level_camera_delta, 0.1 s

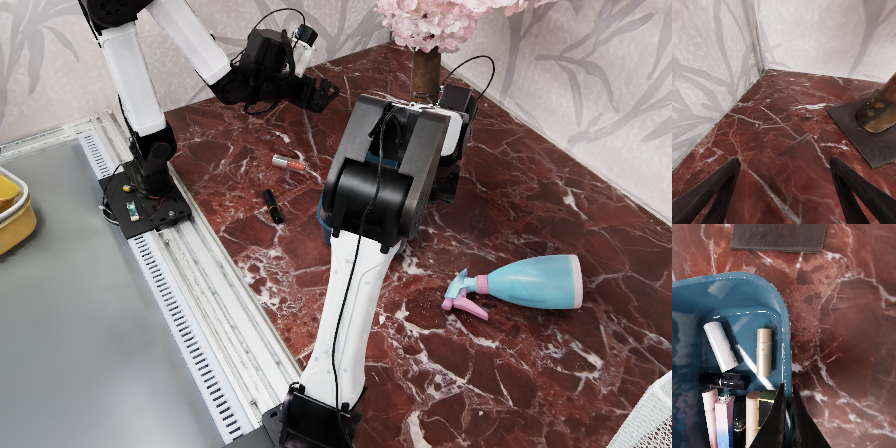R 140 682 735, -6 89 46, 97 17 -20, 6. L -41 648 1036, 58 40 71, 77 2 -64, 93. Camera 738, 0 72 70, 100 0 0

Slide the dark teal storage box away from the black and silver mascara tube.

R541499495500507499495 L500500500500500500500
